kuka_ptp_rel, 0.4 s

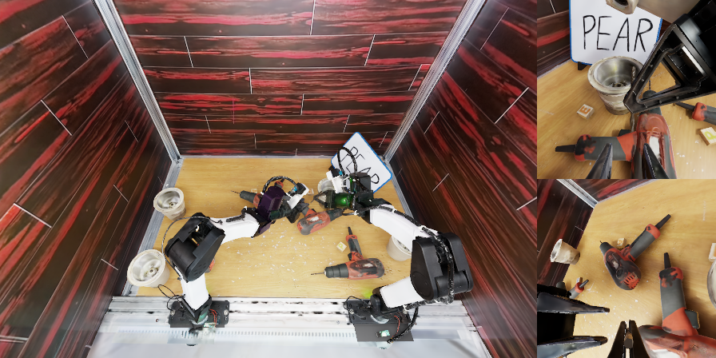R joints 10 86 52 -5 -39 21, 366 -123 164, 46 73 -50, 37 -67 -64, 4. L joints -42 102 56 25 16 6, 347 -71 156, 48 -80 -36, -86 -52 0, 24. Camera -134 62 897, 63 0 -78, 0 -100 -1

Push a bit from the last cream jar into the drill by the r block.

R: PTP_REL {A1 0.01, A2 -0.03, A3 -0.21, A4 0.23, A5 -0.17, A6 0.20}
R: GRIP(0.0)
L: PTP_REL {A1 -0.34, A2 1.20, A3 1.03, A4 0.53, A5 -0.26, A6 -0.09}
L: GRIP(23.4)
